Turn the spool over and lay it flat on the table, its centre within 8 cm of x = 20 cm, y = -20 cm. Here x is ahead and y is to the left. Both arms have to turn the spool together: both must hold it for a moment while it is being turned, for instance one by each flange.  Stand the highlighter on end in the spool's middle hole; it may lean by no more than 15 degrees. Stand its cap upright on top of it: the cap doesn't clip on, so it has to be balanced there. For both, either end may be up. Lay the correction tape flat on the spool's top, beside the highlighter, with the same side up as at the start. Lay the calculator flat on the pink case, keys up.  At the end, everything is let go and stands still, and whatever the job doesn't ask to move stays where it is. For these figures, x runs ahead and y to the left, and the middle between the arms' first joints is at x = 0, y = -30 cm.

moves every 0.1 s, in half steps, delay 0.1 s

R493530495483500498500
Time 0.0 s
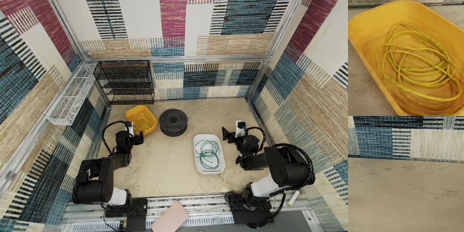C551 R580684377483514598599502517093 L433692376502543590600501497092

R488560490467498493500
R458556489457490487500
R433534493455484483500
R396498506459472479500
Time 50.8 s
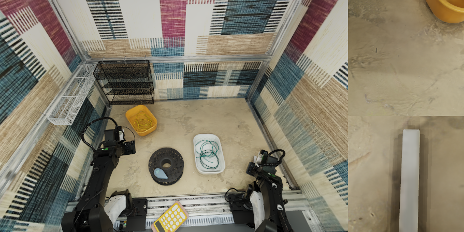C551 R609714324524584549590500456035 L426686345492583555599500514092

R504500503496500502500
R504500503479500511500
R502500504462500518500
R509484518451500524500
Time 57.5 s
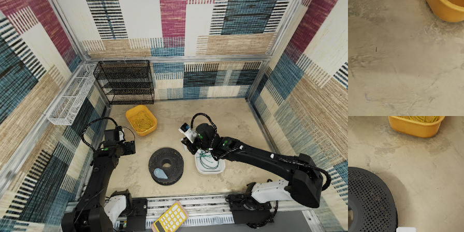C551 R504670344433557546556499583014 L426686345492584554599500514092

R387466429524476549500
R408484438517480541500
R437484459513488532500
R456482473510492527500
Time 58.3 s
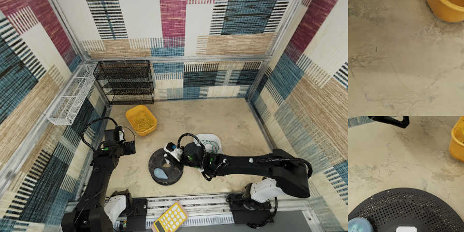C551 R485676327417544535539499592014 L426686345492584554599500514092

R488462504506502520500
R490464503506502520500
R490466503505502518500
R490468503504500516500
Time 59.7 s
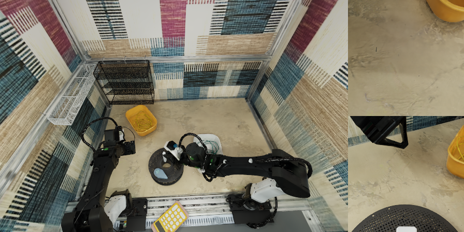C551 R483671327414535537540500592014 L426686345492584554599500514092

R494514501506500511500
R493536499505498509500
R492566498
R494584497
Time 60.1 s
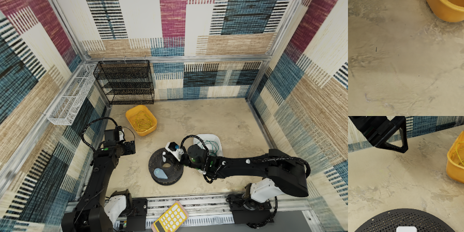C551 R483674327413530538540500592014 L426686345492584554599500514092

R495582496499498498500
R497572495499498498500
R494550497
R494540497500498500500
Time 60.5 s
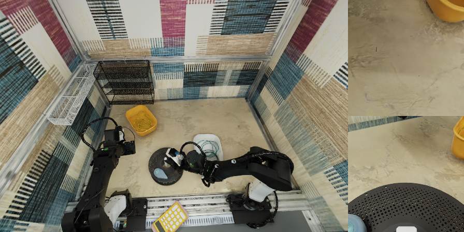C551 R484688327414534537540500592014 L426686345492584554599500514092

R494532497
R497532495499498498500
R499530494
R499530494
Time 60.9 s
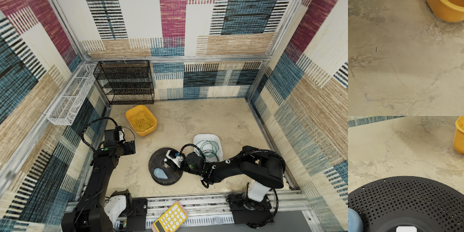C551 R484692327414534538540500592014 L426686345492584554599500514092

R498522496
R498520496
R498518496
R500520496
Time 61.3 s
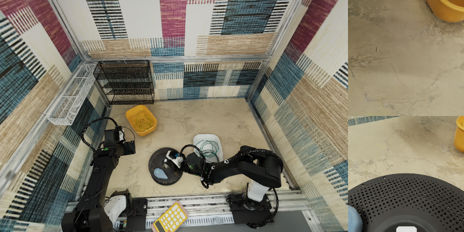C551 R483692327413533538540500592014 L426686345492584554599500514092

R500520496497498495500
R500522496497498495500
R500518496497498495500
R500514496
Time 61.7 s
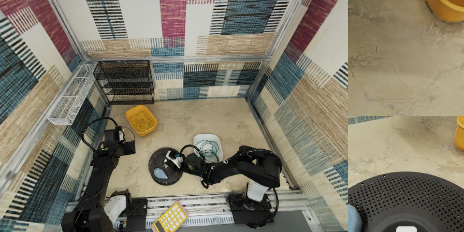C551 R483694327414534537540500592014 L426686345492584554599500514092

R498506496
R498504496
R499504498
R499502498
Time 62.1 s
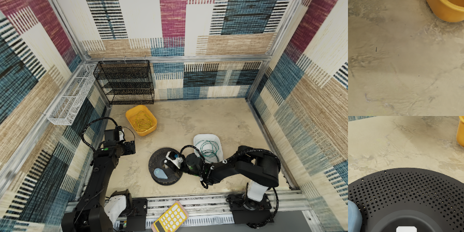C551 R483695326414535537539501592014 L426686345492584554599500514092

hold
hold
R500502500501500497523
R500502500501500497523
R501500502500500500514
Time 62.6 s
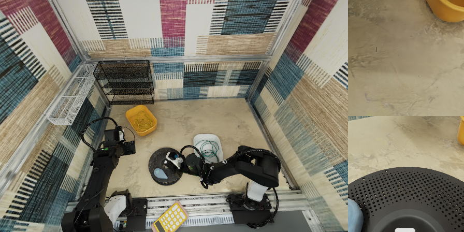C551 R483695326414535536539501592029 L426686345492584554599500514092

hold
R499496503
R499496503
R501498502
R503498501
R512496496500500500500
R521494493
R536494487500500496500
R547488482499502494500
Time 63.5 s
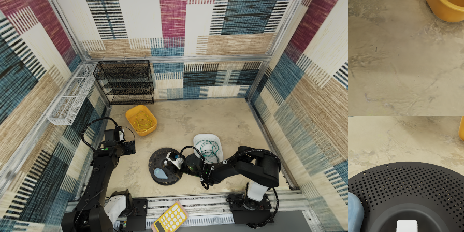C551 R485696325414537536539501592036 L426686345492584554599500514092

R557476479499502494500
R566472478498502492500
R573478493500506487500
R578486510500510484500
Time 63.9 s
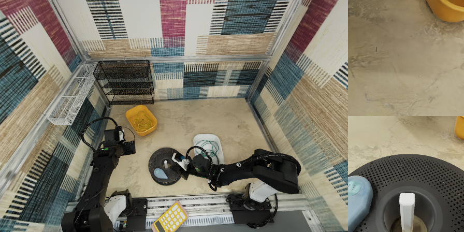C551 R493691322415538536539501592036 L426686345492584554599500514092

R594502540500520475500
R612518565498530467500
R631518580497538461500
R642514583496542459500
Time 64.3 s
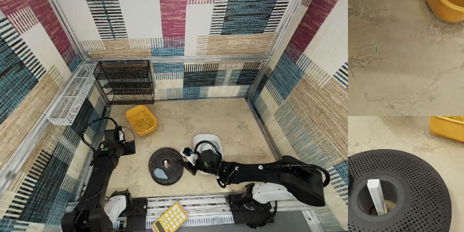C551 R505686329421543544548497588036 L426686345492584554599500514092

R653504582495544462500
R655492578496546463500
R659482572495546466500
R658478563495546466500
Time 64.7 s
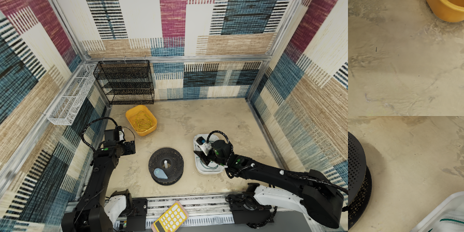C551 R528686343442554561567490573036 L426686345492584554599500514092

R665486550491546466500
R666492538487546466500
R671498522482546466500
R671498510480546467500
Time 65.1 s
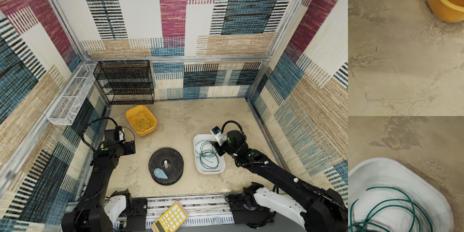C551 R554683353468563571583482553036 L426686345492584554599500514092

R672500490477546469500
R670502475475546470500
R664506451470544473500
R660510435466544475500
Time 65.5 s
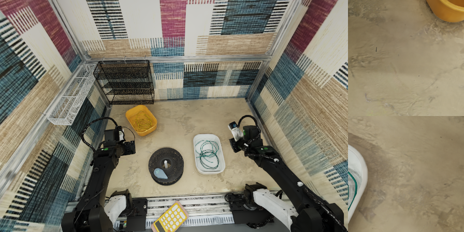C551 R581683354496573568592475531036 L426686345492584554599500514092

R652512414462544480500
R642512401458544484500
R627514382456544490500
R616514370453544493500
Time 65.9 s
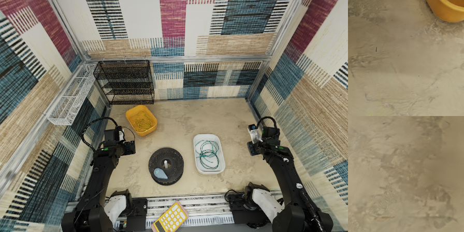C551 R607685344520582553595471509036 L426686345492584554599500514092

R596518353450544500500
R582516345449544507500
R562512335448546514500
R547508330451548519500
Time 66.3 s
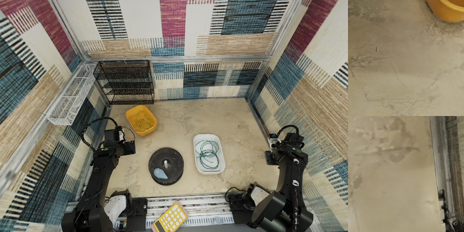C551 R626687323532591527595471486036 L426686345492584554599500514092

R521504323453550527500
R504502321457552534500
R477500322464554542500
R458498325468554547500
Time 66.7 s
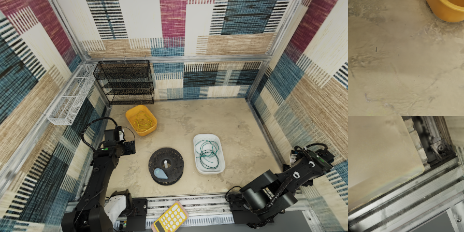C551 R634688297525597500588477458036 L426686345492584554599500514092

R445496330478558548500
R442494336484562547500
R453506337492564540500
R465520337498564530500
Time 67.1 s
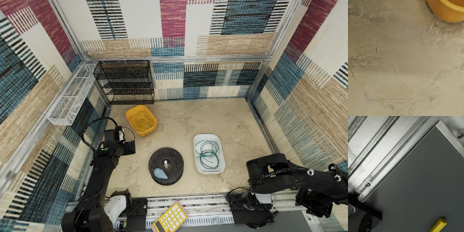C551 R632689268503599486567487427036 L426686345492584554599500514092

R470540351502556524500
R475554364503548519500
R477550394506536515500
R476542413505528513500
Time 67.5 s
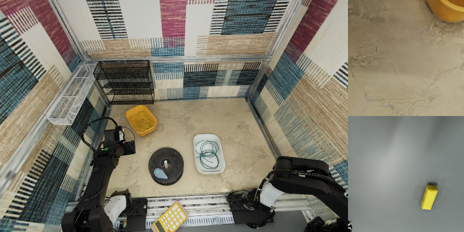C551 R629697244487599490537496407036 L426686345492584554599500514092

R477524444504518512500
R478510467503510510500
R480500488505502509500
R481496499505500509500
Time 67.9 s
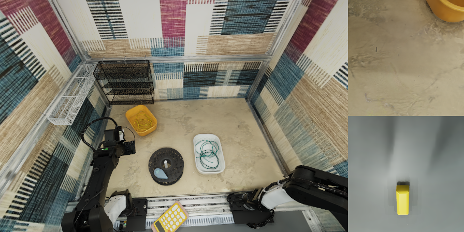C551 R628702234484599493526497403036 L426686345492584554599500514092

R480494506506498511500
R480496509506498511500
R480494509506498511500
R480494509506498511500
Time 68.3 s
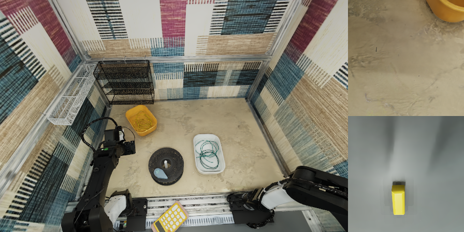C551 R628702233485599493526497403036 L426686345492584554599500514092

R480496509506500511500
R481498508505500509500
R486498508504500507500
R491498505
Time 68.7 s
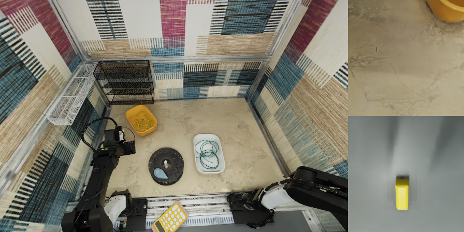C551 R626702233482598494526499404036 L426686345492584554599500514092

R496500502
hold
hold
hold
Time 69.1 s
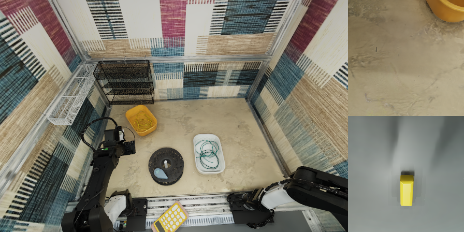C551 R625702234480598495527500404036 L426686345492584554599500514092

R506510490495500496500
R511520483492500493500
R500540484494502494500
R487560493
R480566504501504502500
R486560508
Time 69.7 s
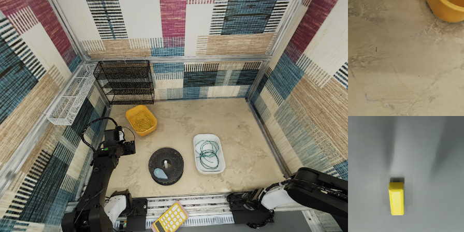C551 R624706232481598494525498403036 L426686345492584554599500514092

R496548502
R498542501499500498500
R497536504
R495532507503500501500
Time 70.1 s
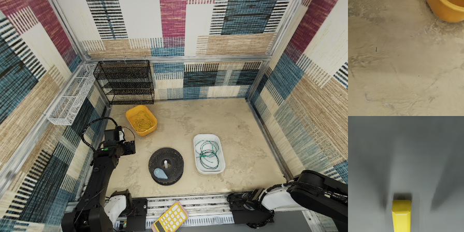C551 R623713232481598494525499403036 L426686345492584554599500514092

R492524511
R494518510
R494514510
R493514508
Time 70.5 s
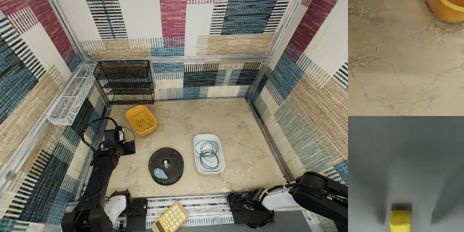C551 R623715232480598494525499403036 L426686345492584554599500514092

R494514510
R492512511
R494510510
R498506505
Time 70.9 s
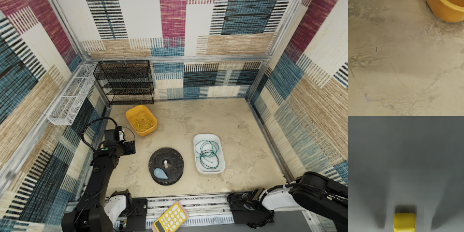C551 R622716233480598495525500403036 L426686345492584554599500514092

hold
hold
hold
hold
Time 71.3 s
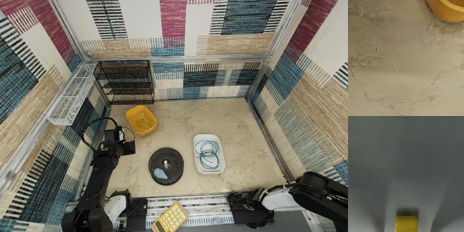C551 R622716233480598495525500403036 L426686345492584554599500514092

hold
R500500500500500500473
R500500500500500500473
R500500500500500500486
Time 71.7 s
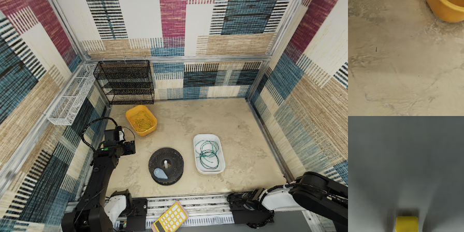C551 R622716233480598495525500403018 L426686345492584554599500514092

hold
hold
hold
R500500500500500500505
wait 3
R491488509505500504500
R484476517508498507500
R479448525508492507500
R481422524505486502500
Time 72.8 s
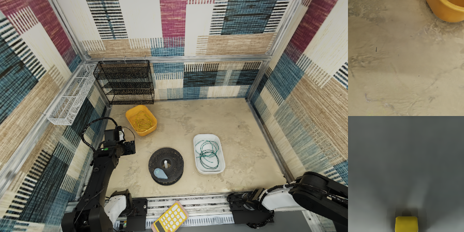C551 R621716235478597497525503403013 L426686345492584554599500514092

R487390532497476490500
R492372540491470482500
R515370562486466474500
R542374578485464467500
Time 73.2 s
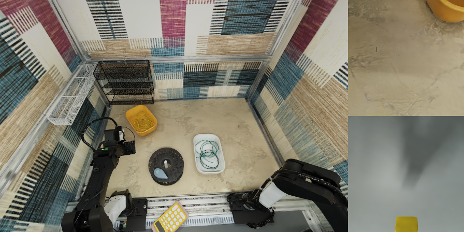C551 R618701239484598491535497406013 L426686345492584554599500514092

R575396598488458461500
R594412613492454459500
R594434633499450455500
R592446646506448452500
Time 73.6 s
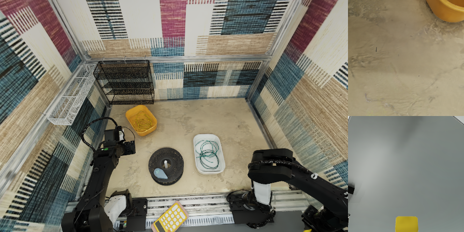C551 R629687256506598482559482421013 L426686345492584554599500514092

R574454655514448450500
R563460664520448448500
R543468670529448453500
R530470675534450457500
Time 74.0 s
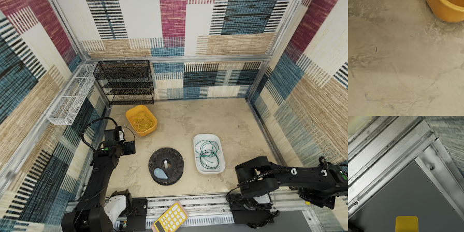C551 R638681281531595493579471446013 L426686345492584554599500514092

R513468677540450460500
R499466680545452465500
R477464678550454471500
R461460677553454476500
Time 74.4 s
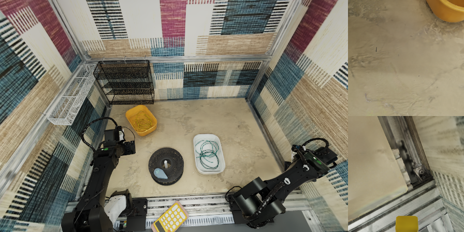C551 R635680308541589519589466470013 L426686345492584554599500514092

R441458670556454481500
R425454665559454487500
R408452654558456494500
R395448647561456499500
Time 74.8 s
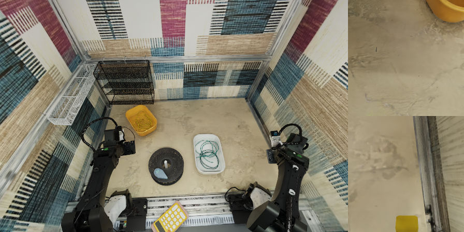C551 R622680332534582547593465493013 L426686345492584554599500514092

R378446633560456506500
R367444621560456511500
R353440603560456518500
R345436592558456523500
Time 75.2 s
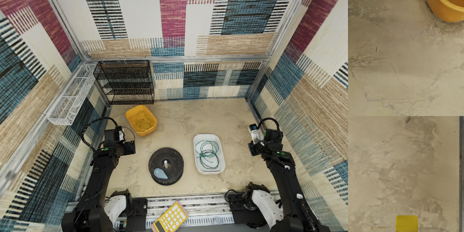C551 R600680348513573567594468515013 L426686345492584554599500514092

R335434573556456529500
R330432559554456533500
R326432539549456537500
R325430525547458541500
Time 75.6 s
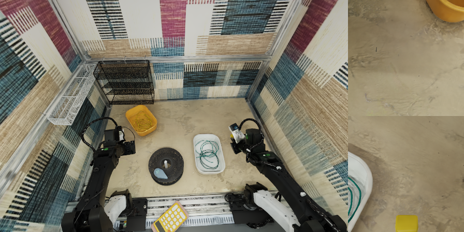C551 R573680354485562577589475538013 L426685345492584554599500514092

R324424506545458546500
R324420494544458549500
R328418479541458555500
R331418468537458557500
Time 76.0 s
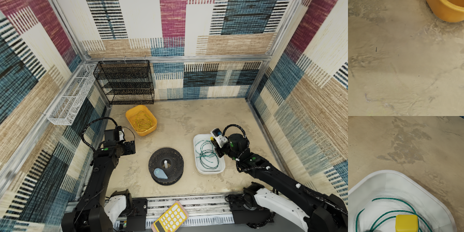C551 R545680350454551573577483561013 L426685345492584554599500514092

R336424452534458559500
R339426441530458561500
R351436430523460560500
R361440422518462559500
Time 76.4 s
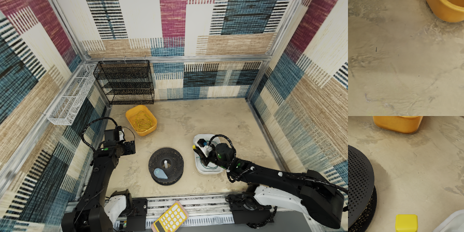C551 R520684339430540559560490579013 L426685345492584554599500514092

R382444423513466554500
R397448426510470549500
R422448444507478542500
R439450458505484536500
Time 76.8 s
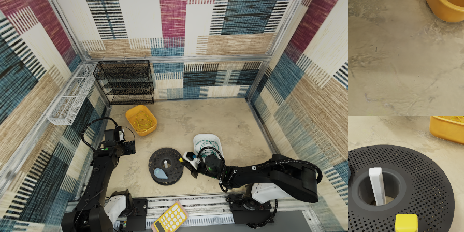C551 R504691324416535542543497590013 L426685345492584554599500514092

R460442481505492531500
R471440493506496528500
R479436502508500528500
R481438503507500526500
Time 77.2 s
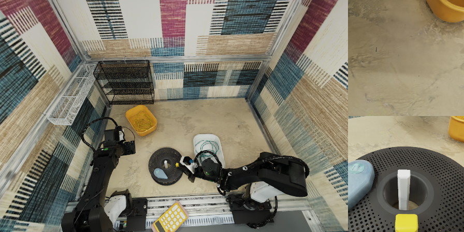C551 R500692320413532537539498592013 L426685345492584554599500514092

R480442501506500524500
R483444502506500524500
R483444502506500524500
R484446504505500522500
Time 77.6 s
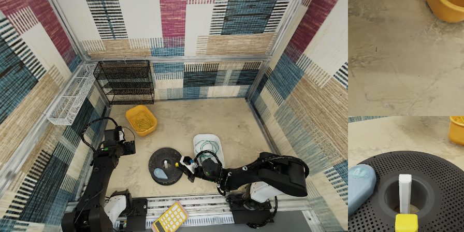C551 R499691320412530537539499592013 L426685345492584554599500514092

R488456502505500518500
R490464503505500513500
R492472502503500510500
R493480504504500507500
